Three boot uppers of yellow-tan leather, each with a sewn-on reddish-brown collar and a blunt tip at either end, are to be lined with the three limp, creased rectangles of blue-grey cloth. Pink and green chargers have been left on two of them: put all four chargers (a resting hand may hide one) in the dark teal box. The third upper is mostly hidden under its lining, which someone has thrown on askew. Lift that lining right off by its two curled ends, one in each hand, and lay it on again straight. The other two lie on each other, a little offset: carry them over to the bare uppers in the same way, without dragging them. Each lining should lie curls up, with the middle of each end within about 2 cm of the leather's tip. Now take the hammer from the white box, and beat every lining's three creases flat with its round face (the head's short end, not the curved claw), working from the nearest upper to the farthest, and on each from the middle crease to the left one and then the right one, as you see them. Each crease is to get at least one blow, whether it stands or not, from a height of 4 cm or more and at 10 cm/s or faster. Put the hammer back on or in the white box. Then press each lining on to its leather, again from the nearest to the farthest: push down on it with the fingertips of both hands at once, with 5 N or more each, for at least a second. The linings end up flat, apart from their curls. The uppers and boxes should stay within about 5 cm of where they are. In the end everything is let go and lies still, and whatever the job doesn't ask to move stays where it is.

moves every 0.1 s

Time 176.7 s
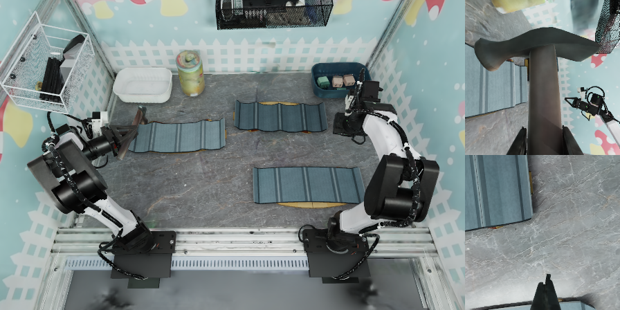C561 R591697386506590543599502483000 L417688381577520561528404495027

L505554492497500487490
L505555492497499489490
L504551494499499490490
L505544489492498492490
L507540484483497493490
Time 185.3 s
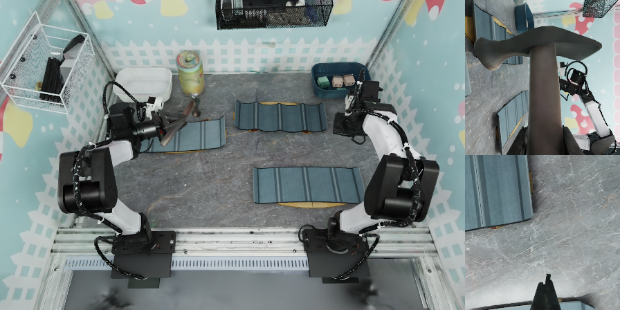C561 R591697386506590543599502483000 L458680386593509535512401495027

hold
L506501497
L511501495
L514501494498500500490
L515503493
L511523493497499500490
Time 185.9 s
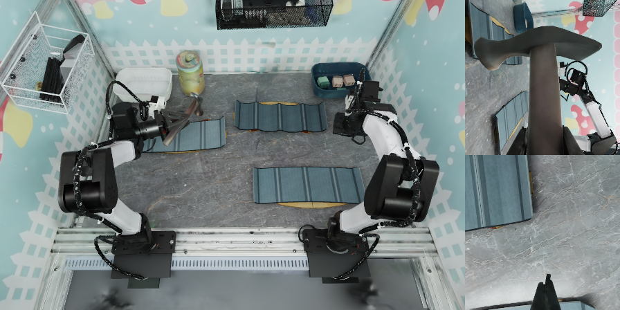C561 R591697386506590543599502483000 L461680386593509535512401494027

L506540494
L503556495
L503564497497499500490
L503561497
L503555497
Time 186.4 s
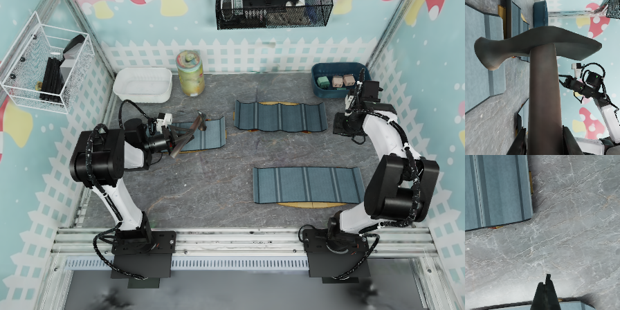C561 R591697386506590543599502483000 L461703386593511536512401500027

L503545493495498500490
L502538488485497500490
L501542480470494499490
L500559473456492499490
L500566469450491499490
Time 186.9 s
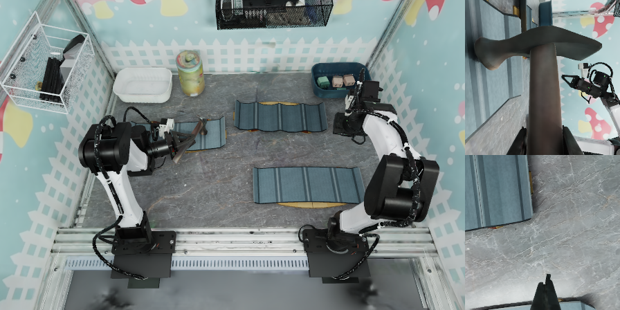C561 R591697386506590543599502483000 L461709386593510536512401498027

L499571464445491499490
L501542478468495499490
L503513491491499500490
L501473493498500500490
L499435495503501500490
L486413497504501500490
L476408498504502500490
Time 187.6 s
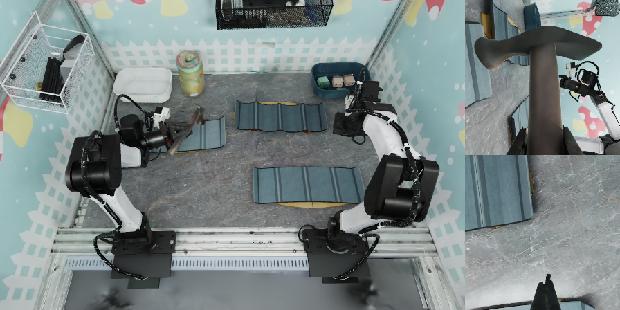C561 R591697386506590543599502483000 L460688387592508537513401489027

L478450497497501500490
L488493492487501499490
L501522486482503498490
L505523487484504497490
L505515489490504498490
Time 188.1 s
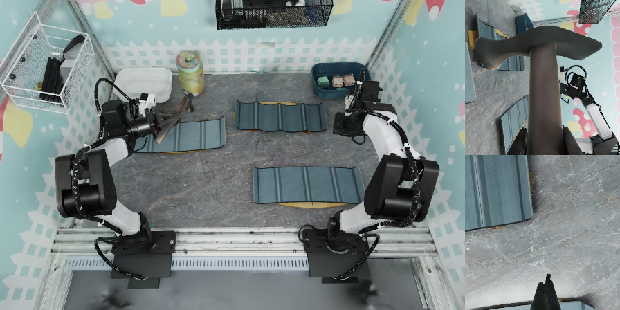C561 R591697386506590543599502483000 L454678388592509539514401491027

L505511491494503498490
L504508492496503499490
L503506494497502499490
L503503496
L502501497
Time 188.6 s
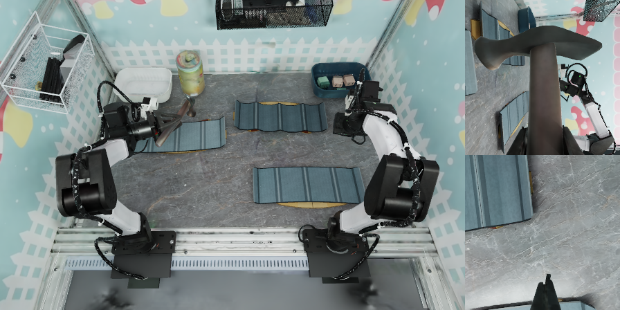C561 R591697386506590543599502483000 L454680386592510537513401496027

L502501498
hold
hold
hold
hold
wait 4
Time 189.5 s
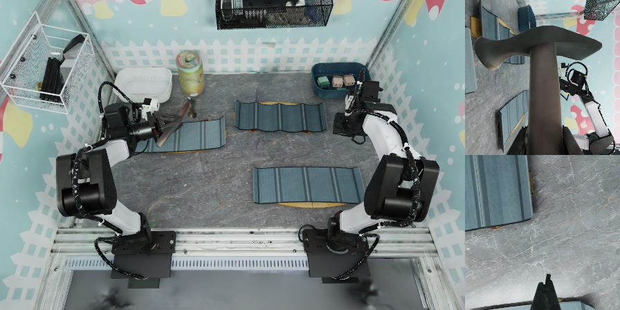C561 R591697386506590543599502483000 L455681385593510536512401496027

L507498502
L515497504
L528495507
L536494512501496500490
L548493518501493500490
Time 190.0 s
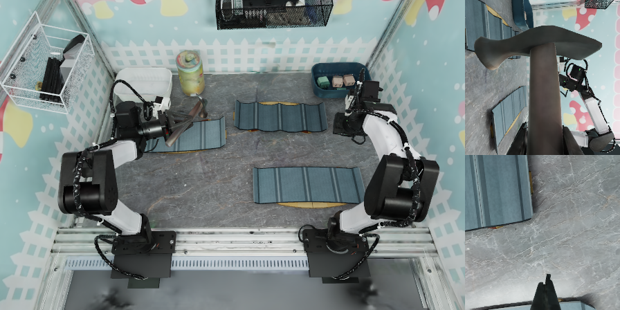C561 R591697386506590543599502483000 L464679384594509531511401496027

L557492523501491500490
L563490528501489500490
L564486534502487500490
L564481540505485499490
L564478543507484499490
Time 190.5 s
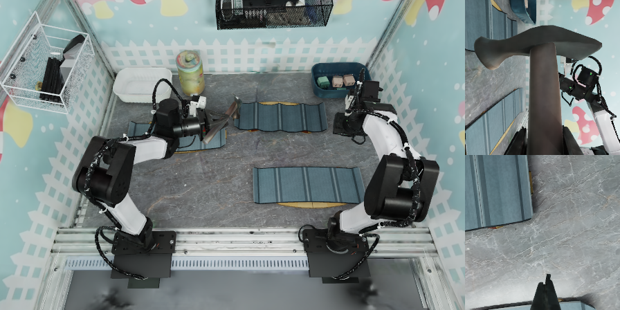C561 R591697386506590543599502483000 L496681387595513529514401501027

L564480542507484498490
L565482542507484498490
L563484540507484497490
L562485539507485497490
L554485537506485497490
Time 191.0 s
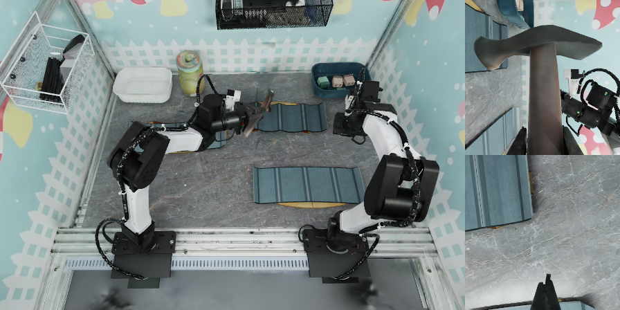C561 R591697386506590543599502483000 L523683394593514533515401500027

L549484536506486496490
L538484532505486497490
L531484530505487497490
L521484526504488497490
L515483524505489497490
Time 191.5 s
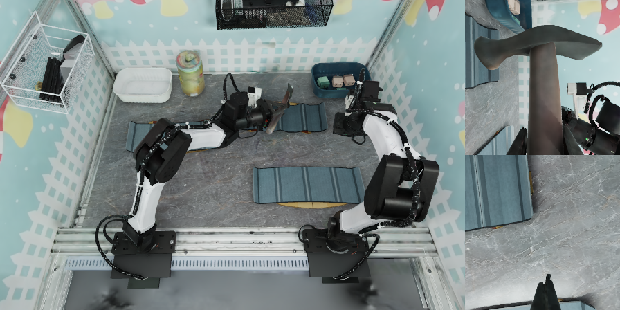C561 R591697386506590543599502483000 L542685399592514537516401500027

L507501522505490497490
L502518520505491496490
L499533518505492496490
L498540516505492496490
L496539514506492495490
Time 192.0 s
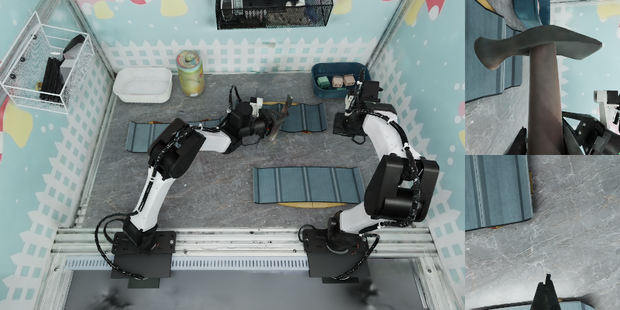C561 R591697386506590543599502483000 L543703400591518538518402503027

L497534515508493494490
L495527513505493496490
L492535510497492502490
L486556504487492511490
L481580499478492517490
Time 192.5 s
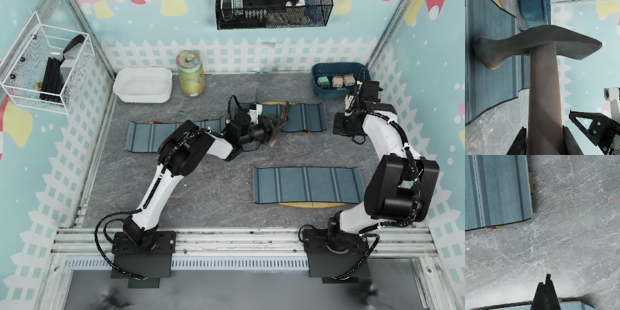C561 R591697386506590543599502483000 L544709401591511539513401498027

L479589496475491520490
L476597494473491522490
L484561502484492513490
L491524510495492505490
L492480512498492503490
L492434513502492500490
L486412513502492504490
L479392513505493505490
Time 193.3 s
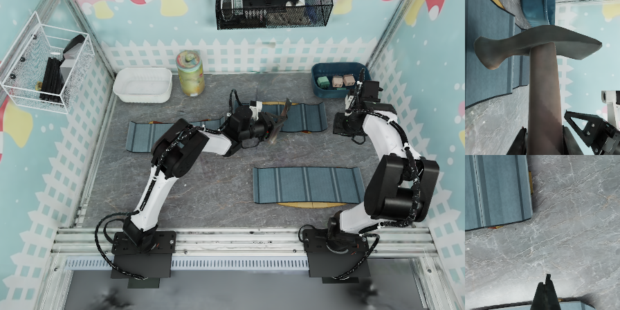C561 R591697386506590543599502483000 L543701400591519538519402503027

L482407513508493502490
L487435515509493500490
L490467517507493500490
L491488517504493502490
L491488517503493501490
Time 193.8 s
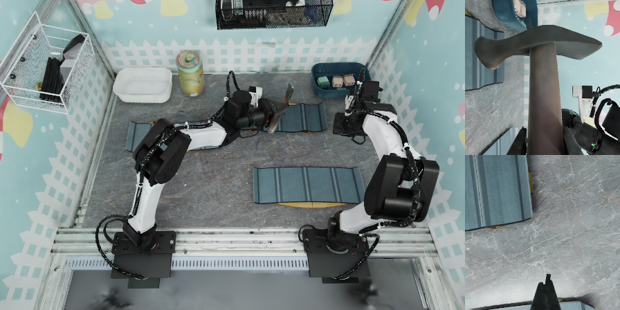C561 R591697386506590543599502483000 L541686399590520538521402501027

L491482517506493499490
L493478516507493497490
L496477513507495497490
L499477508506497496490
L501480503505499496490
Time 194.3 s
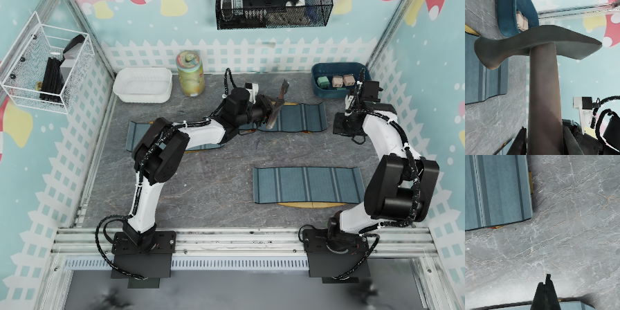C561 R591697386506590543599502483000 L539684404587519545522402499027

L501485499503500497490
L501489498
L501491497
L501492497
L501494497
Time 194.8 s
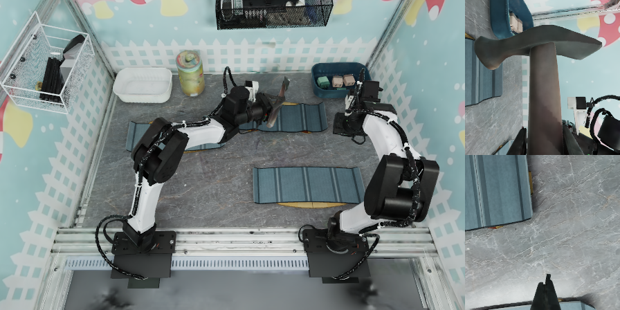C561 R591697386506590543599502483000 L539681404588517545521402497027

L501497498
hold
L501503499
L501504499
L500504499
L500504500
L500504500
L500503500
L500503500
L500503500
L506503500499500498490
L511503499499500496490
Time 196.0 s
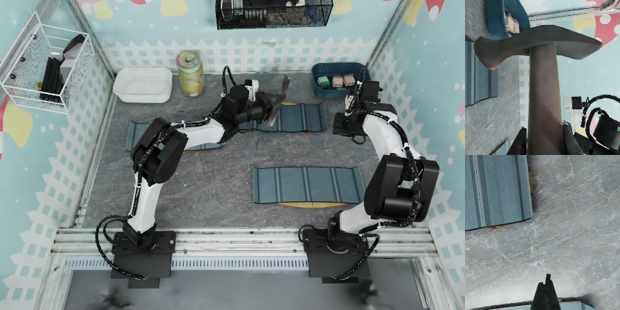C561 R591697386506590543599502483000 L539680404588516545519402497027

L514502500499500494490
L516503501500500494490
L514526501500501496490
L510552503
L506573504
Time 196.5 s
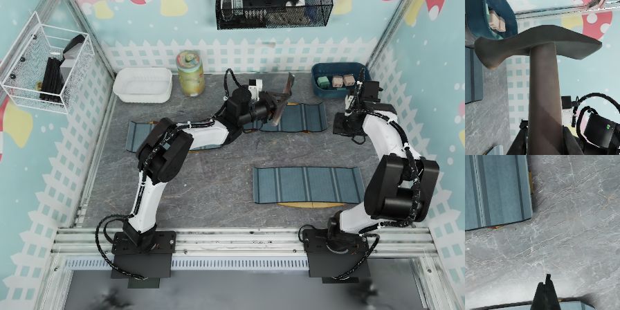C561 R591697386506590543599502483000 L543680404589507545511401494027

L503586502497499502490
L500588499497499502490
L499583498497500502490
L497573496494500504490
L495566493491500507490
